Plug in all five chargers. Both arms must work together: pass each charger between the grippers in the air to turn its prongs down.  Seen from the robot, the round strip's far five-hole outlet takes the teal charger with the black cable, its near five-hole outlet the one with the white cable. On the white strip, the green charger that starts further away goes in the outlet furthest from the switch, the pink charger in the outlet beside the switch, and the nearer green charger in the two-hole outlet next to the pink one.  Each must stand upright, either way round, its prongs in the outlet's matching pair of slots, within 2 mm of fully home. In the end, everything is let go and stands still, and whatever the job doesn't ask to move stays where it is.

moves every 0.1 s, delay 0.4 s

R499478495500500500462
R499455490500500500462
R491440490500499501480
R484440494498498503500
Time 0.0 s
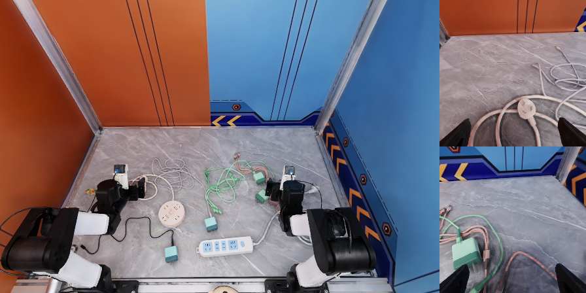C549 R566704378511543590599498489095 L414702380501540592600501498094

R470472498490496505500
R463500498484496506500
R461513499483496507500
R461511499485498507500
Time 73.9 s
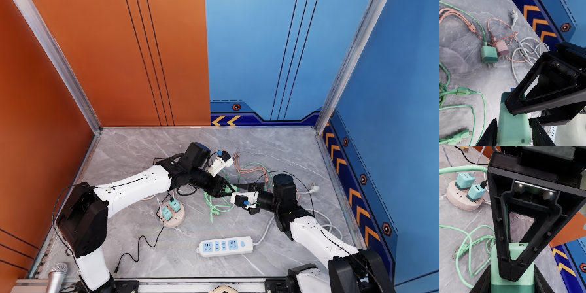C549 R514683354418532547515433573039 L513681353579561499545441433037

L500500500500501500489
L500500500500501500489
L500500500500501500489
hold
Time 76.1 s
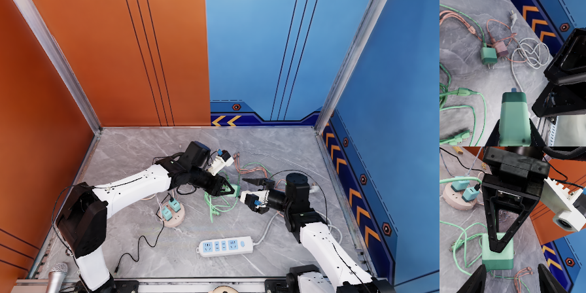C549 R523675351420528552521431569057 L513680353579561499544441433025

R512520510483526507500 L500502500
R514517512484528507500 L500502501
R516518513484529507500 L489503494501504507490
R517518513485529506500 L478504488503508513490
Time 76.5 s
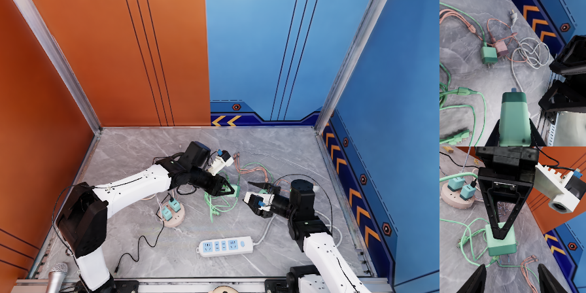C549 R525678350427532560535442574057 L513680353579561499545441433025

R518519513485529506500 L469503482504512519490
R518520512485530506500 L466498480507515521490
R519520511484530506500 L462496479507516522490
R520519511484530506500 L459499477507516524490
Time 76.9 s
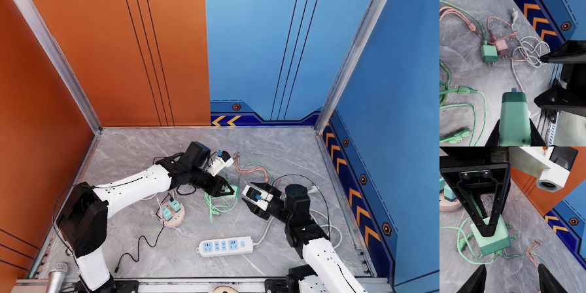C549 R527679353437535570553454571057 L512682351577564496546442433025

R521518512485531505500 L456500475506516525490
R520512513486531505500 L454500475506517526490
R519506513488530505500 L454498474506517526490
R519503513489530506500 L454497473506518526490
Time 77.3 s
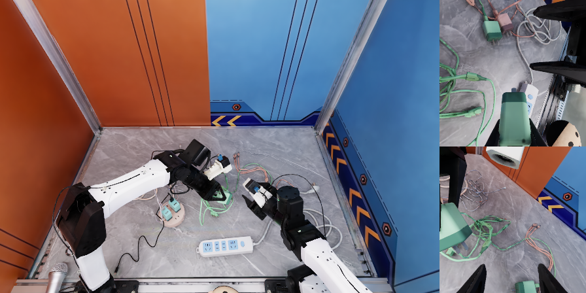C549 R529683355452542577571467562057 L504682346562578490546454424025

R519505512489530505500 L453497473506517526490
R519507511489530505500 L452496474506517526490
R519508510489530505500 L451493475507517526490
R519507509489530505500 L451490476507517525490
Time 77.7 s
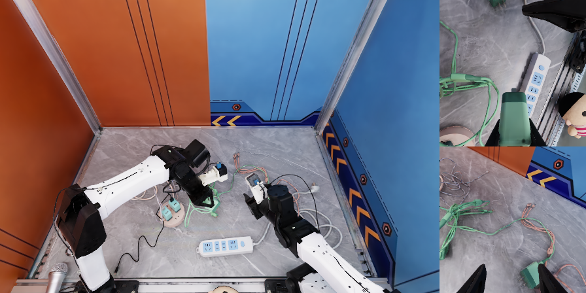C549 R532686357469551580586480546057 L493684340542590486542467416025

R519507508489530505500 L451491472507517525490
R519507507488529504500 L450495469507517525490
R518508506489528503500 L449504465506516525490
R517508504489526502500 L449511463505515526490
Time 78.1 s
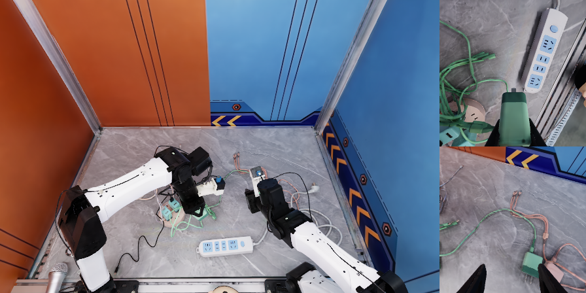C549 R535689360486560579596491525057 L483687334518597486534480408025

R516508501491521501500 L456509470504511522490
R516508501491522501500 L461512473504511521490
R517509502490523501500 L463515474505510521490
R516507502492519499500 L469510481504507517490
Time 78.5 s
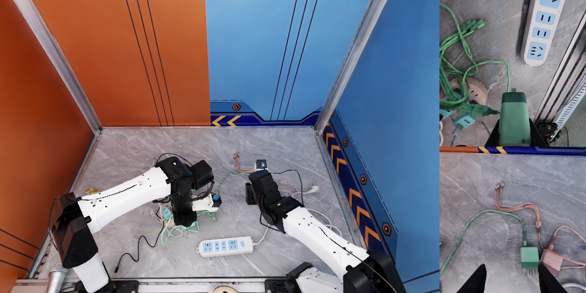C549 R537690364501569572600500499057 L473690323494599491520492402025

R517507501492519499500 L490508492504504512490
R519508500491520499500 L510507502504502508490
R518507501491518499500 L512508504504501507490
R517507501492518498500 L521505504503501507490
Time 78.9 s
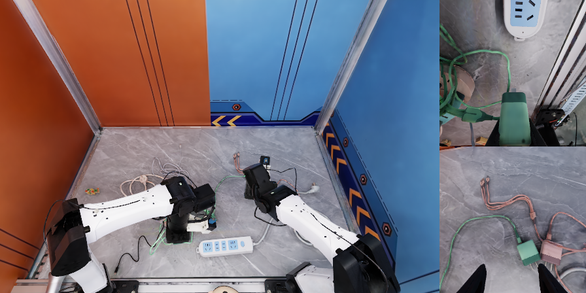C549 R538691365508575565599504483057 L467696314479597493510495401025

R517508498491517498500 L525498504502500506490
R517508499490518498500 L532493506502499505490
R517507498492514497500 L517493502501499506490
R516507497492514497500 L512493499500499508490
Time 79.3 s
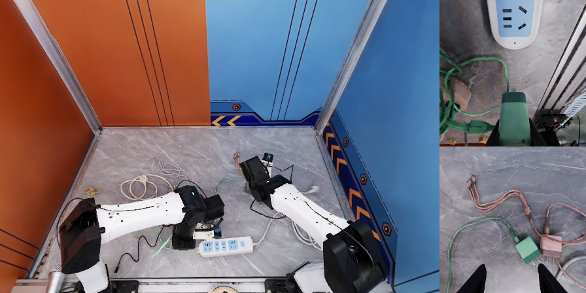C549 R539692366513580558595507468057 L473701315476597495509497400025

R515508496491514498500 L514493498500499509490
R515509499490516498500 L525493500500499509490
R514508497491512498500 L514495498500500509490
R514510496489515499500 L496494496499499510490
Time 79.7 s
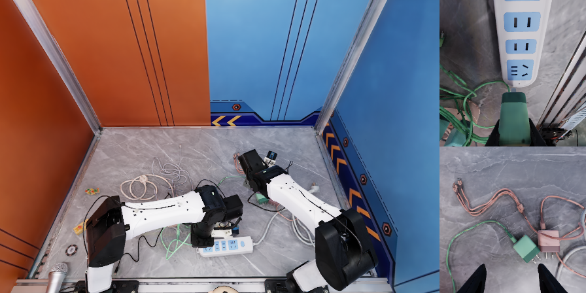C549 R541693367518584551589508455057 L486701317479598498509500400025

R515511495487518500500 L481492495498499510490
R513515496486520501500 L481490496499499509490
R511520492485520501500 L484491497499500508490
R506524484487515500500 L485492497499500507490
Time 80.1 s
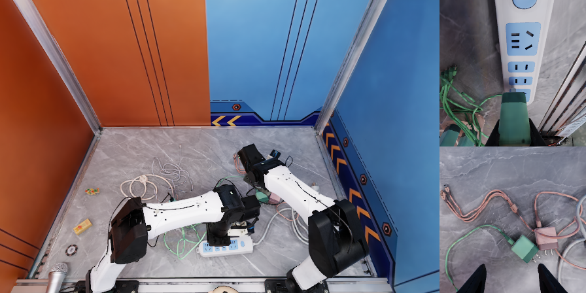C549 R543693369522588543582508443057 L498702318479598499508501400025

R502525482490509498500 L486493498500500507490
R501523481492505497500 L487496498500500506490
R502523481493503495500 L491497498500500504490
R502524481493501495500 L494498500
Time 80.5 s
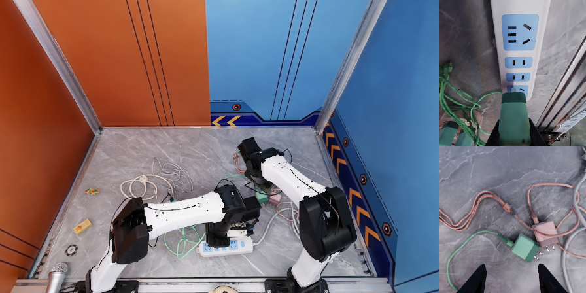C549 R543697371523592531570506429057 L496701318477597498509500400025

R502523483493501494500 L497498500
R503522485494500494500
R503521486494500494500
R504522485494500494500
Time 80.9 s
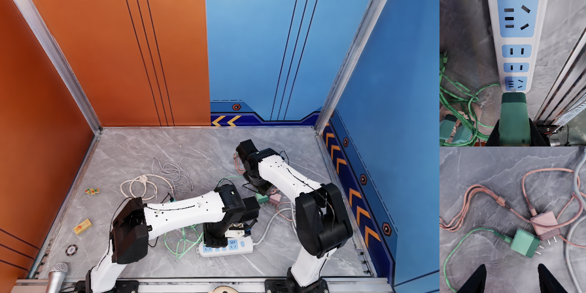C549 R542700368523593528566506425057 L493700317472596497509499400025

R505520486494500494500
R506518487494500494500
R508516487494499493500
R508514487493499493500
